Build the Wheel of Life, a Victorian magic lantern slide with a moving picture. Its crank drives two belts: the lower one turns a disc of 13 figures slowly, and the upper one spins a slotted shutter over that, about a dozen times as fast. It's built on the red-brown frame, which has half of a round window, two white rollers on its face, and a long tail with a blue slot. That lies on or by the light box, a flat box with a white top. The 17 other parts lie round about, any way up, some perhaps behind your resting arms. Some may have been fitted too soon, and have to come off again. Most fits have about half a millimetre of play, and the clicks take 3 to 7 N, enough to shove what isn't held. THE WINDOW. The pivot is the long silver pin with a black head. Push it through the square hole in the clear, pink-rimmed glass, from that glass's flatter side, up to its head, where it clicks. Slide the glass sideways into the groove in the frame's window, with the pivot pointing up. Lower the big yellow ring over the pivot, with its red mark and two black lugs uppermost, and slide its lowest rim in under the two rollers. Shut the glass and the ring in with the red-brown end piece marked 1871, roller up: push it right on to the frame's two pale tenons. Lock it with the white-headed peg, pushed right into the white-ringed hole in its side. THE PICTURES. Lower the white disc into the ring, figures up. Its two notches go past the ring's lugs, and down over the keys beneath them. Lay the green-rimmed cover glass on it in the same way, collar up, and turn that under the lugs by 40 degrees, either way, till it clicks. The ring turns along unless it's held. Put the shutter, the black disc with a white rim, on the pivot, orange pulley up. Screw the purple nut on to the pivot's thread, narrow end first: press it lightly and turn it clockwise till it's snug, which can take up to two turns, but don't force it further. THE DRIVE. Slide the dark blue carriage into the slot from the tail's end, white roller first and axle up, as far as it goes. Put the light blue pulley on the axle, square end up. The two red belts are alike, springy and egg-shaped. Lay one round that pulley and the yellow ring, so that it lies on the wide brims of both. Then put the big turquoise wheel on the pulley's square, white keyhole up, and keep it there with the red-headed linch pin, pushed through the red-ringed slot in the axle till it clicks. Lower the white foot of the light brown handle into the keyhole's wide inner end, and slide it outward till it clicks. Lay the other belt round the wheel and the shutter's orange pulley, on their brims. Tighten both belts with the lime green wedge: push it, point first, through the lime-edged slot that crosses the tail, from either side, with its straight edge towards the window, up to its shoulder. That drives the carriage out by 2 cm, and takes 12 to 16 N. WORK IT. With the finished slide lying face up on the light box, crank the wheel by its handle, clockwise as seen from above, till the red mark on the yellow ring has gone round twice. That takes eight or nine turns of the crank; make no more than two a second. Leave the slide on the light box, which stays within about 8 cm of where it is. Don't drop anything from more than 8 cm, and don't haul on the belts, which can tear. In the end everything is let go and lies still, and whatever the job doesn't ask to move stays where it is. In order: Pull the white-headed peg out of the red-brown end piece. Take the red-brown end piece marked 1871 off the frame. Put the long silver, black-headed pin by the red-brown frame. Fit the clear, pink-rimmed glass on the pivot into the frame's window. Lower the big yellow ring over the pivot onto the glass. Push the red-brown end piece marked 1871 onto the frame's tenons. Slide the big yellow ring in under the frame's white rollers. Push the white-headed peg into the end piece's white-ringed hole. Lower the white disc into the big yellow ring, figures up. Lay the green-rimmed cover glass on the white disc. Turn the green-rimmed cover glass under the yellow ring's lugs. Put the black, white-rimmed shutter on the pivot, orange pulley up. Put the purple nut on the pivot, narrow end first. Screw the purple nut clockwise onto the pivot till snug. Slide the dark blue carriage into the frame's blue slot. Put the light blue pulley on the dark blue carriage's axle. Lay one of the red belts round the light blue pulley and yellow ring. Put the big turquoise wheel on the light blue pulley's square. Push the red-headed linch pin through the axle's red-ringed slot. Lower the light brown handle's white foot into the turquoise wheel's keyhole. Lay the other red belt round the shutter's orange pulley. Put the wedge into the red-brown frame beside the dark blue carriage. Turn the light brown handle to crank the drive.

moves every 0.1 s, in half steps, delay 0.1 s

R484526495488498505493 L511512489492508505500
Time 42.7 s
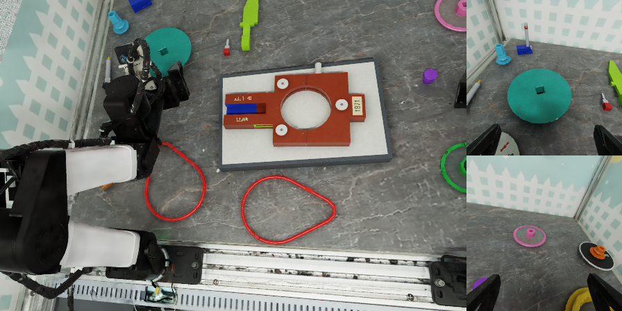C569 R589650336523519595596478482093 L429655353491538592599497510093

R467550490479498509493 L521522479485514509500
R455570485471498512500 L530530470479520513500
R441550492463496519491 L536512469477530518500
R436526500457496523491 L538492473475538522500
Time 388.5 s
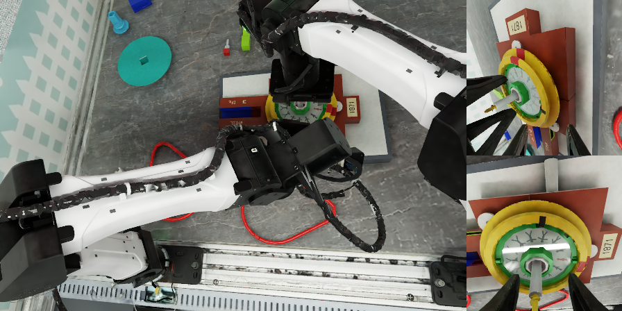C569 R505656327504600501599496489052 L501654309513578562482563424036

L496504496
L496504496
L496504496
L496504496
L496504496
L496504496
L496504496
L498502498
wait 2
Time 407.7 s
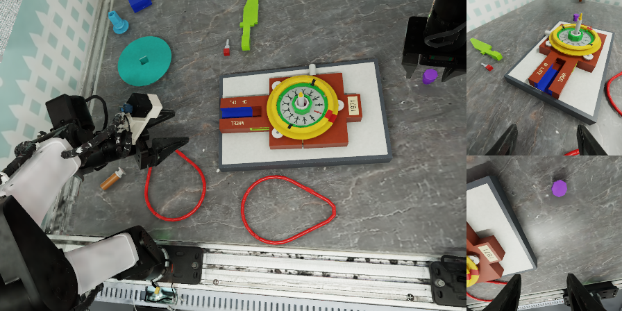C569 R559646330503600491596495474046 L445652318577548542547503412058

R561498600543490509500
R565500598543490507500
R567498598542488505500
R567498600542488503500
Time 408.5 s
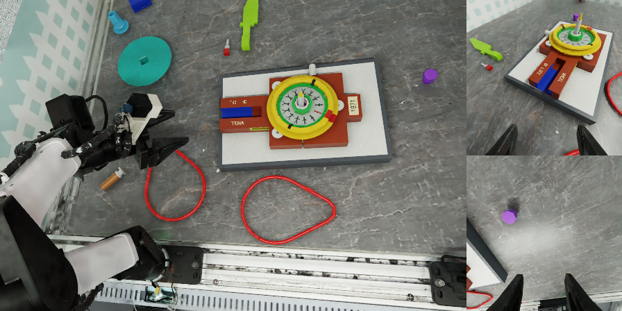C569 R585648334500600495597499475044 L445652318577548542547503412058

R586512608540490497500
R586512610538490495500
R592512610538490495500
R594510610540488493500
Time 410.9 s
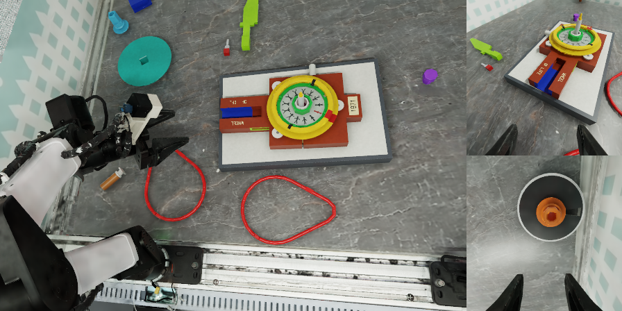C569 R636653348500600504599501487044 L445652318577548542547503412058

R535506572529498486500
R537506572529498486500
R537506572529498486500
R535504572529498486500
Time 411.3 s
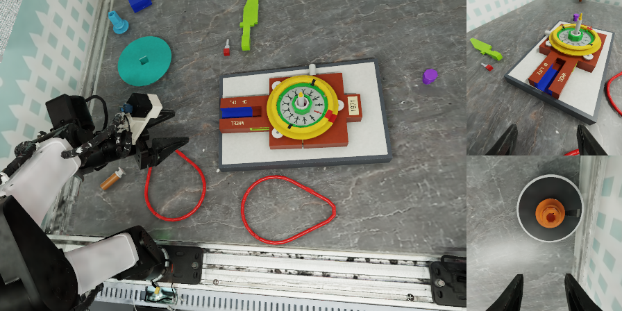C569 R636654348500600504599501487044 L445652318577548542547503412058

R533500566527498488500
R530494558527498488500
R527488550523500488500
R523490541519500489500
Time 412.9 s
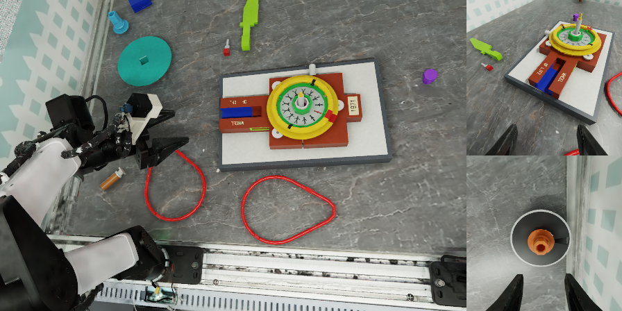C569 R640655356504599515599497488044 L445652318577548542547503412058

R500492500
R500492500
R499510510502506500500
R497526518502510502500
R498536524504512504500
R496542526504512504500
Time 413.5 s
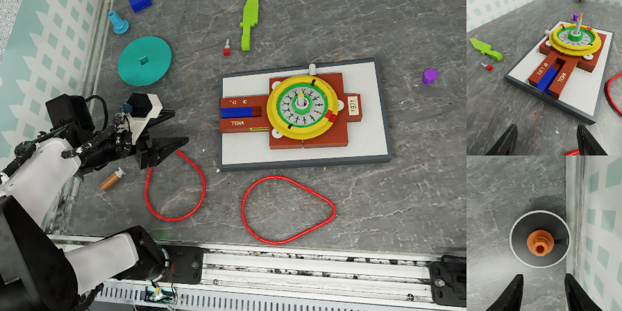C569 R641656357505598517599497486044 L445652318577548542547503412058

R496550522500510504500
R495552518498508504500
R495552516498506504500
R493558513496506504500
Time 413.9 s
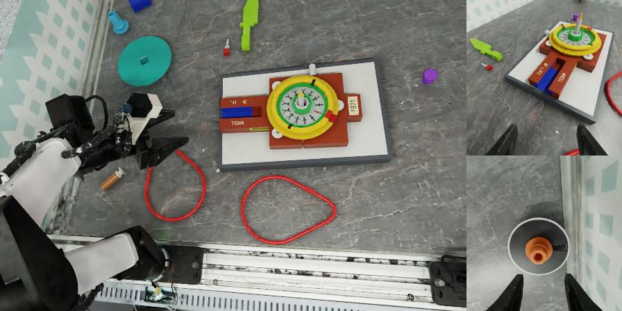C569 R641657359506598519598497482044 L445652318577548542547503412058

R491562511494504504500
R491560513496504504500
R493558515496502504500
R493554513496502504500
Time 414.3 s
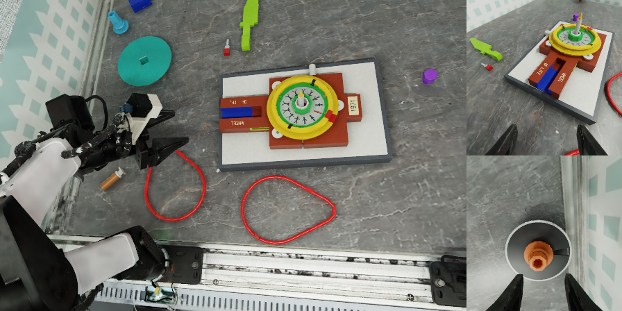C569 R641661359506598519598498482044 L445652318577548542547503412058

R491546511496502504500
R491544509494502504500
R490542507494502504500
R490542507494502504500
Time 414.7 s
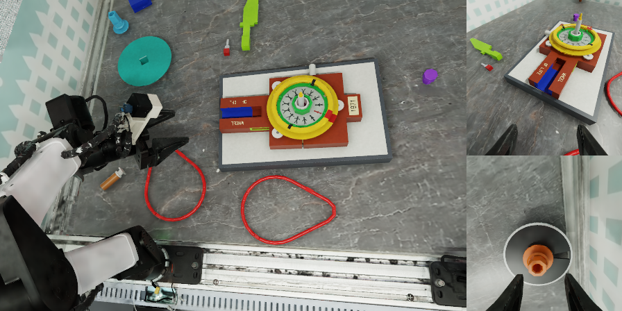C569 R642661360506598520598498482044 L445652318577548542547503412058

R490540507494502504500
R490536507494502504500
R494522504
R498504504
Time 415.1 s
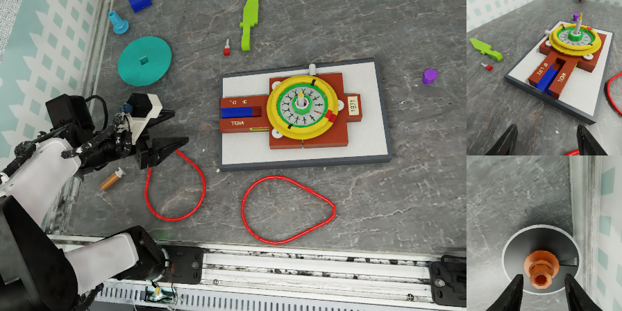C569 R640668360504599516598499481044 L445652318577548542547503412058

R502490504
R504486504
R504488504
R502488502
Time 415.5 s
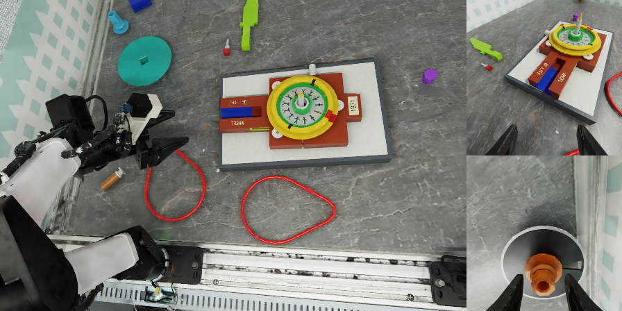C569 R640668361504599516598499481044 L445652318577548542547503412058

R502492500
R502494500
R502494500
R500494500
R500494500
R500494500
R500494500
R500494500
R500494500
R500494500
R500496500
R500496500
R500496498
hold
R500496500500500500460
R498496500500500500460
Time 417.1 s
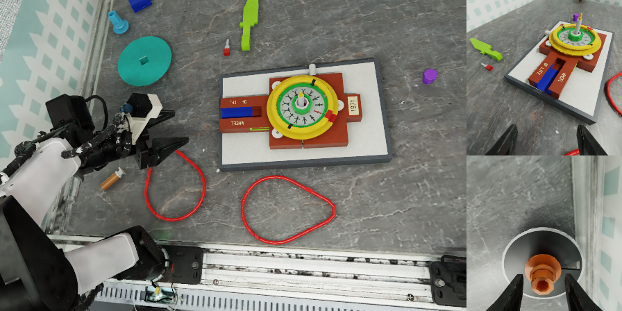C569 R640667361504599517598499481021 L445652318577548542547503412058

R500496500500500500478
R500498500500500500479
R500498500500500500478
hold
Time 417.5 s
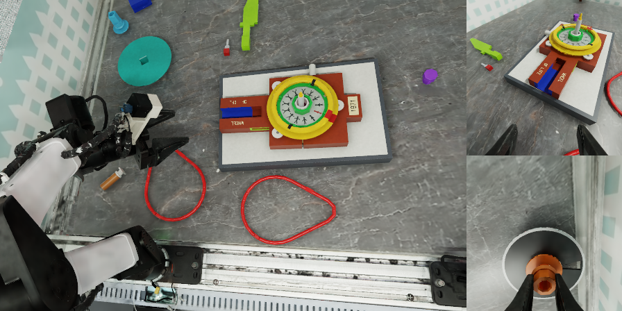C569 R640667361504599516598499481022 L445652318577548542547503412058

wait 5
R496474496
R489448493
R463440492502496498490
R435446492506492498490
R427460491504490498490
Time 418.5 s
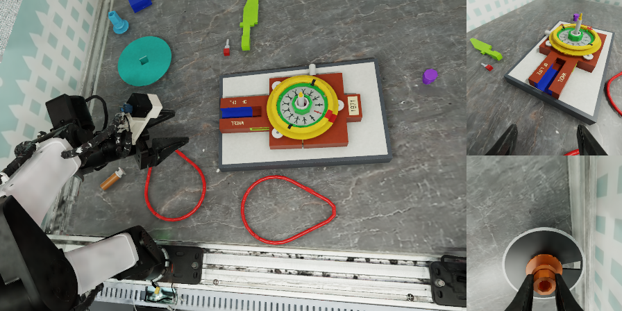C569 R637659360504598518598499482022 L445652318577548542547503412058

R421476491504490498490
R427490491502490498490
R422502479498492500490
R443502486
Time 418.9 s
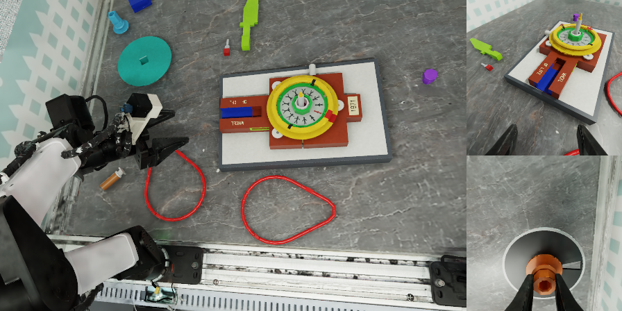C569 R623654357503598519600499490022 L445652318577548542547503412058

R443498486500494498490
R439494484500492498490
R426496475498490500490
R441498482498492498490
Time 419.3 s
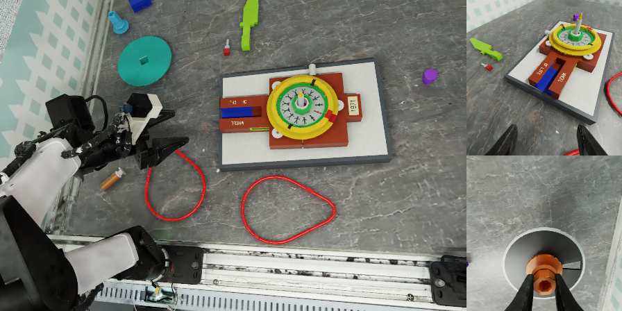C569 R612652354501598518600500496022 L445652318577548542547503412058

R441498482498492498490
R439500480498492498490
R426502471496488498490
R442502478496492498490
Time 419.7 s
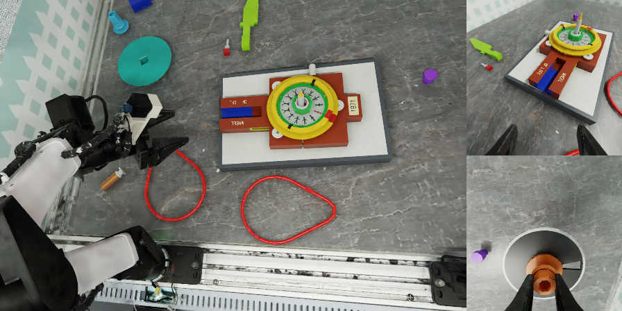C569 R600650352499598518600500504022 L445652318577548542547503412058

R442498480498490498490
R440500476496490498490
R430502469494488498490
R444504476494490498490
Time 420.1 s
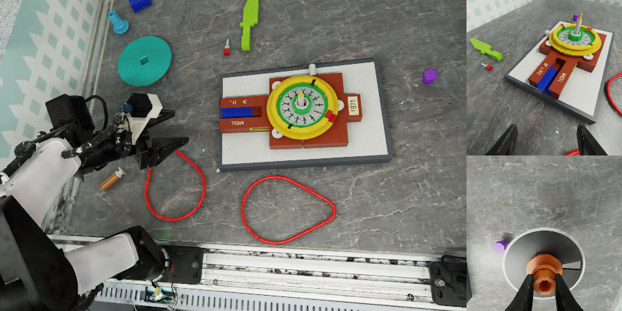C569 R589647349498598519599500512022 L445652318577548542547503412058

R442504474494490498490
R440506470494488496490
R429506463492486497490
R446506470492490497490
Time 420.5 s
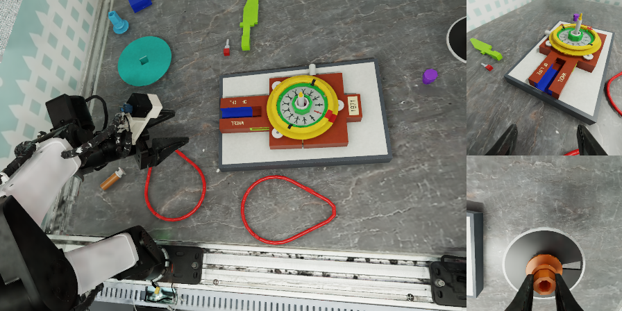C569 R578645347496598519598500521022 L445652318577548542547503412058

R444504472494490496490
R444506470492488497490
R431502465492486497490
R448506469492488497490
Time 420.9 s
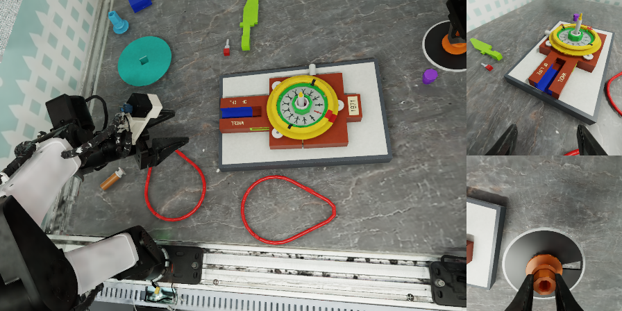C569 R567642344494598518595500530022 L445652318577548542547503412058

R448504471494488496490
R444500474496488496490
R432496471496484496490
R446498478496488496490
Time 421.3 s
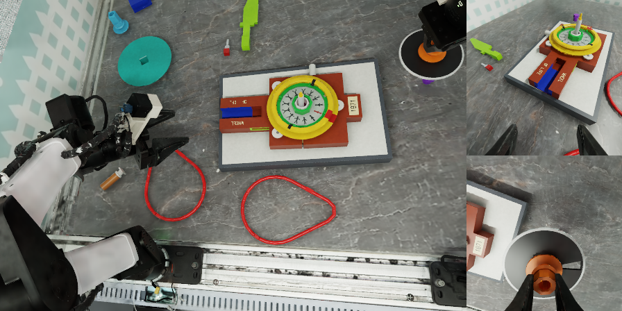C569 R556641340493599516592500540022 L445652318577548542547503412058

R447492482498488496490
R445490484500488496490
R431488483500486496490
R447496484498488496490
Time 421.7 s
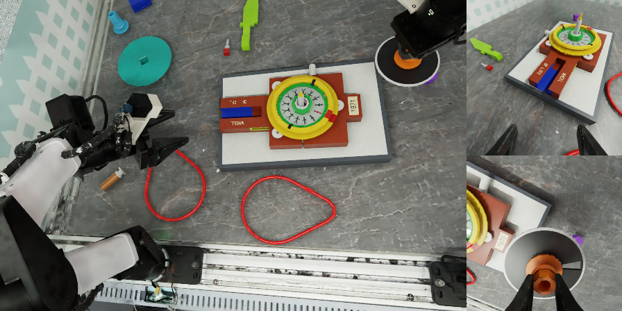C569 R545638337491598516587500549022 L445652318577548542547503412058

R447500486496488496490
R445504486496488494490
R431504485496486494490
R443516488494488494490
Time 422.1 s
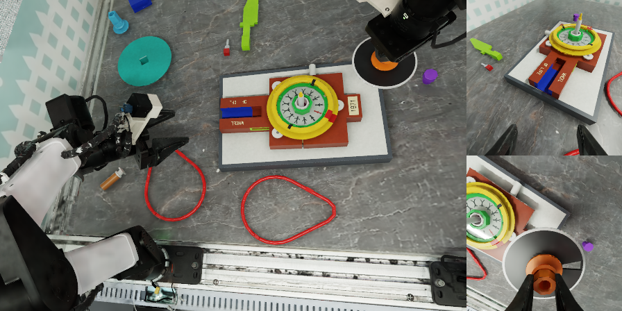C569 R535633334488598518582499557022 L445652318577548542547503412058

R445524488491490493490
R443526488489490493490
R429518489491486493490
R443522490493490492490
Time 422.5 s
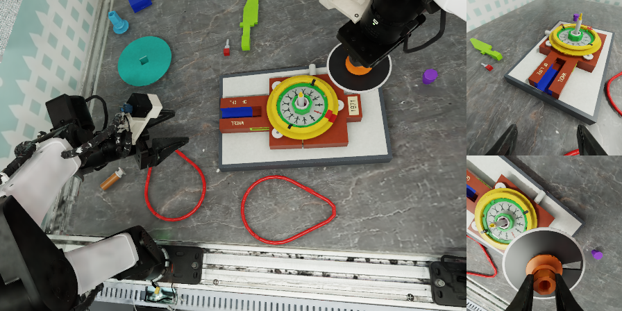C569 R524631332487598517577500564022 L445652318577548542547503412058

R445522488493490492490
R451524489491492491490
R448522496493492492490
R451526493493494492490
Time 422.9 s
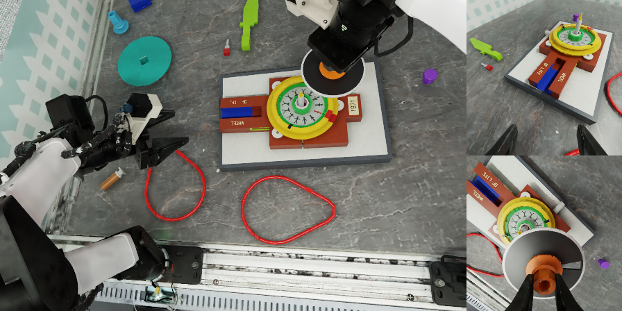C569 R514628330484597517572500570022 L445652318577548542547503412058

R461530493493494490490
R472534496493498490490
R476538500493498490490
R482542501493500490490
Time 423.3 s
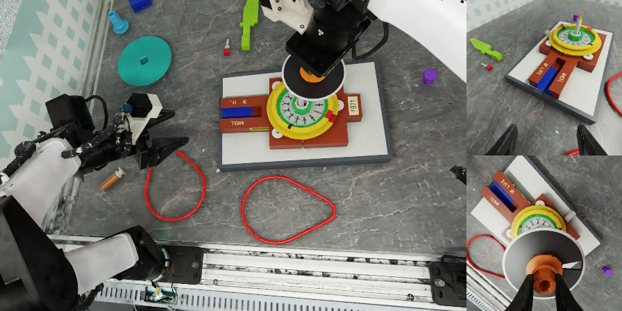C569 R508627328484597516568500573022 L445652318577548542547503412058

R482542503493500490490
R482542503493500490490
R480542503495500490490
R480542503495500492490
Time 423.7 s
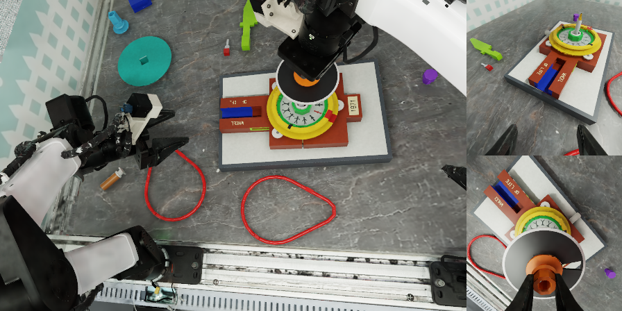C569 R506628327484598515567500574022 L445652318577548542547503412058

R486540505495500492490
R493538509495502492490
R495536510495502492490
R495536510495502492490
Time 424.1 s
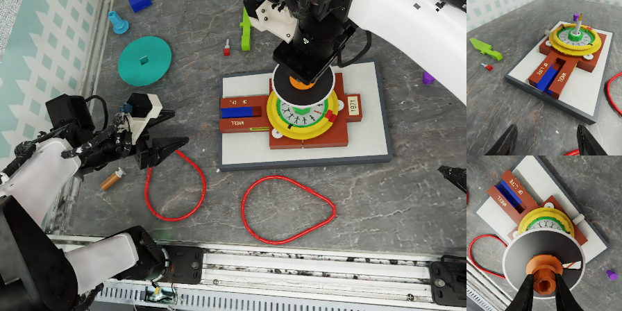C569 R504629326484598514566500575022 L445652318577548542547503412058

R495536510495502492490
R497538508495502492490
R498534506495502492490
R500520504498502494490
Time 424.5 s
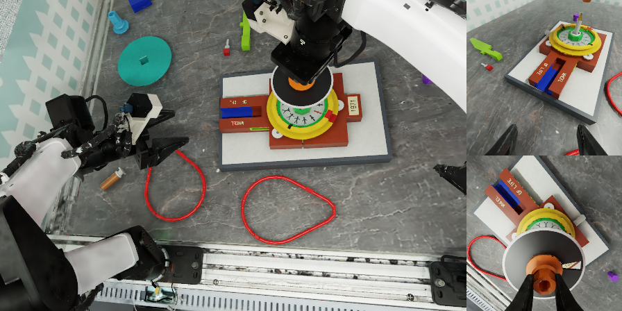C569 R504632327486598512567500575022 L445652318577548542547503412058

R500510502
hold
hold
hold
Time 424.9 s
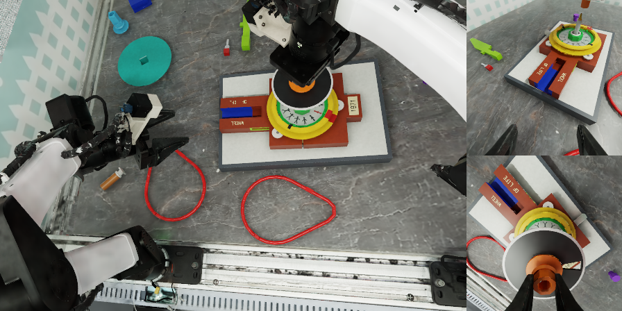C569 R504633328487598512567500574022 L445652318577548542547503412058

hold
R496506502502500500490
R494512502506500498490
R494512502
R498506500
R500500502
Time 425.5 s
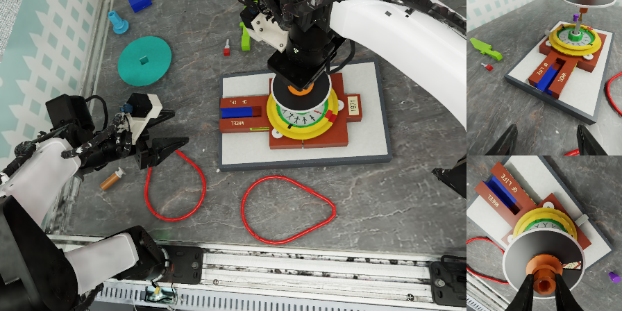C569 R503636327489599513567498575022 L445652318577548542547503412058

R502506504
R504506502
R502502502
R502498502
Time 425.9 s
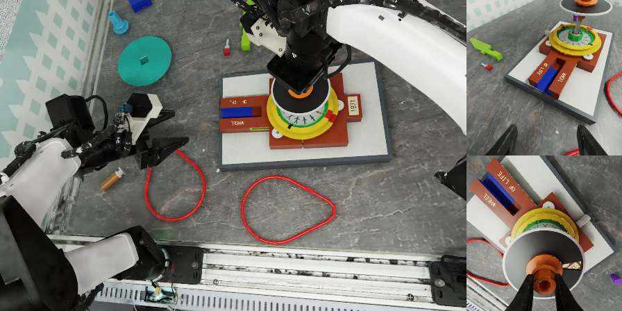C569 R503639328490599512567497574022 L445652318577548542547503412058

R502492500
R502484500502500506490
R502476500504500506490
R502476498504500506490
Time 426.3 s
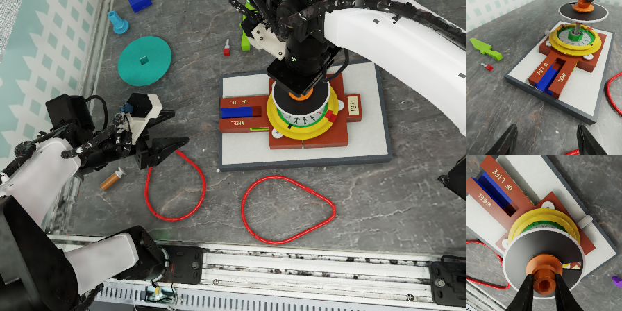C569 R503641328491599512567497574022 L445652318577548542547503412058

R502476498504500506490
R502476500504500506490
R504476498504500506490
R504480498
R502486498
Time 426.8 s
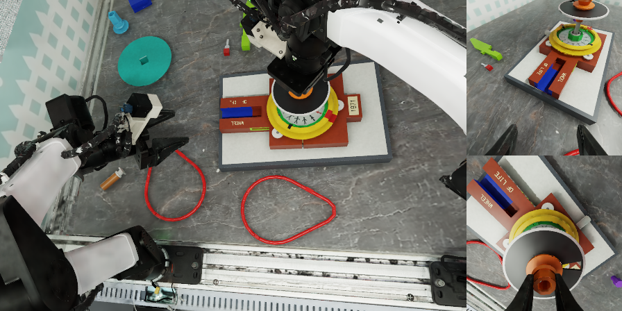C569 R503639328489598514567496574022 L445652318577548542547503412058

R500496500
R498504500
R498506500
R498506498
R498506500
R498506500
R500506500
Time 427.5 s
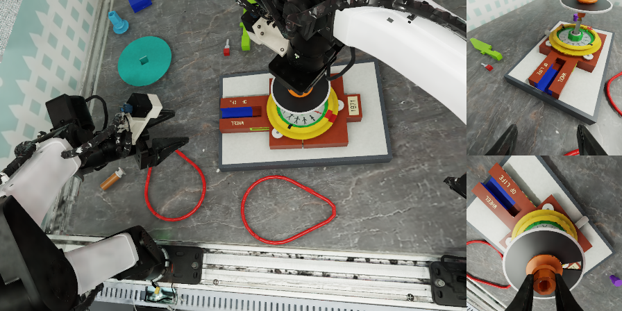C569 R503638327488598515567497574022 L445652318577548542547503412058

R500506500
R500506500
R500506500
R500506500
R500504500
R500504500
R500504500
R500504500
R500504500
R500506502
R502506502
R500506502
R500506500
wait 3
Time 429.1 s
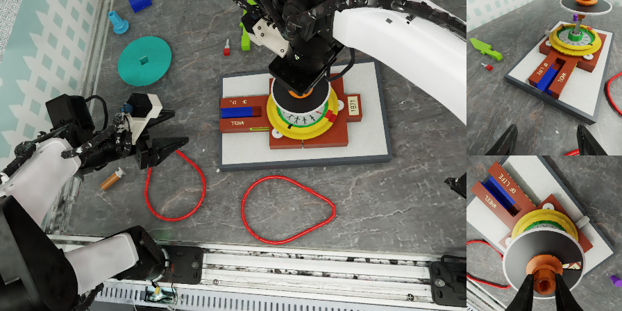C569 R503638327488598515567497574022 L445652318577548542547503412058

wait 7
R500504502
R500504502
R500504502
R500504502
hold
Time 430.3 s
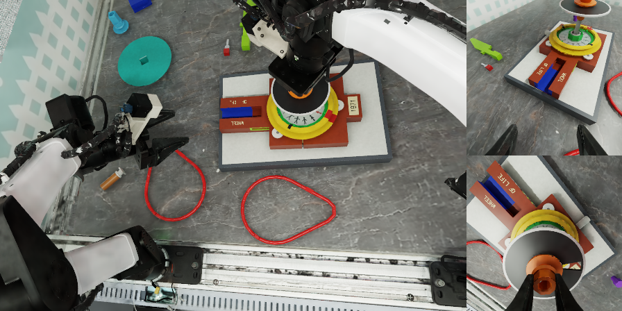C569 R503639328488598515567497574022 L445652318577548542547503412058

R500504502
R498504504
R498506504
R496510504502500502490
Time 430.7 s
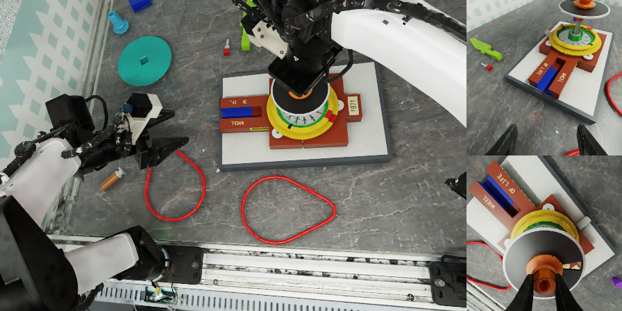C569 R503640328488598514567497574022 L445652318577548542547503412058

R498514504
R498512504
R496502504
R496500506504500504490
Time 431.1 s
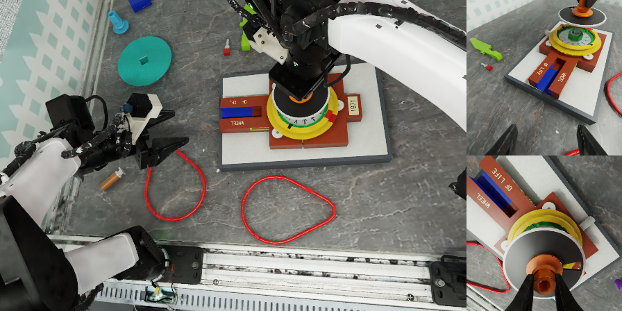C569 R503643328489598514567497574022 L445652318577548542547503412058

R498498504
R498498504
R498500504
hold
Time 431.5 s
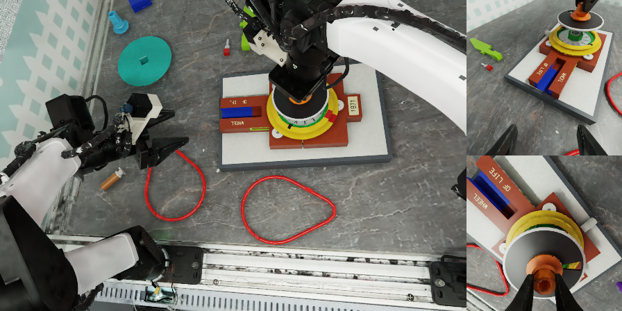C569 R503646328489599513567497574022 L445652318577548542547503412058

R498498502
R498496502
R500496502
R500500500500500500490
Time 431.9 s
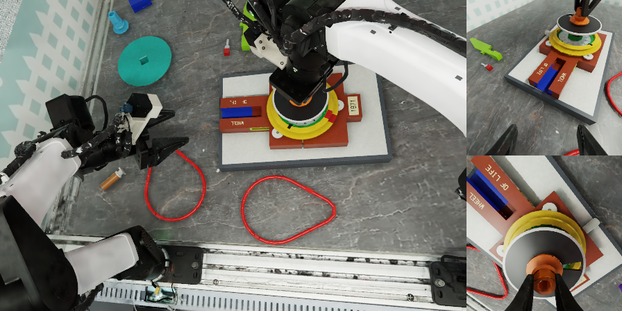C569 R503647328489598514567497574022 L445652318577548542547503412058

hold
R500498500
hold
R500498502500498502490
R500500504500494504490
R500504502500488502490
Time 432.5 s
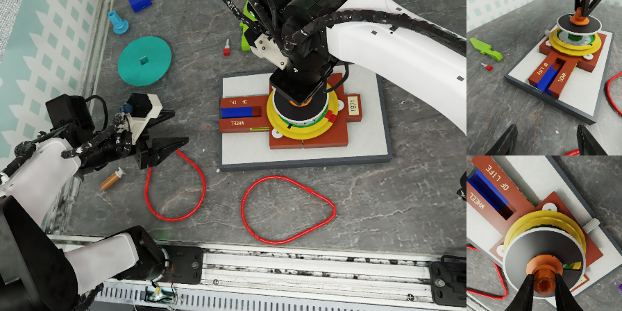C569 R503647328489598514566497575022 L445652318577548542547503412058

R500508502500482502490
R500510502502486502490
R500514502502490502490
R502520502500502502490
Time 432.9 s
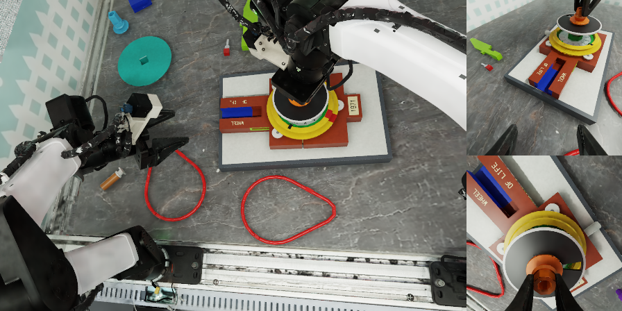C569 R503647328487598513562498579022 L445652318577548542547503412058

R504524502500512500490
R504530502498518500490
R502536502498522498490
R502536504498520496490
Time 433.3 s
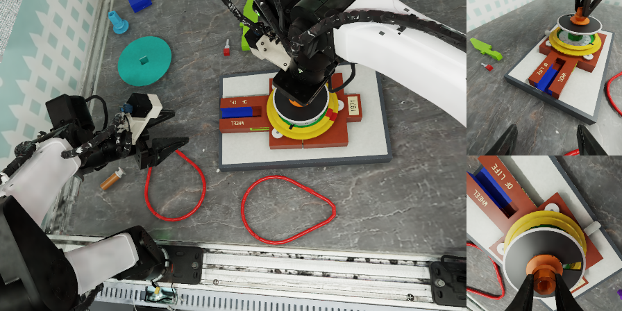C569 R503647328486598514565498576022 L445652318577548542547503412058

R500540502498510496490
R500546502498500496490
R500544502
R500544504498498494490
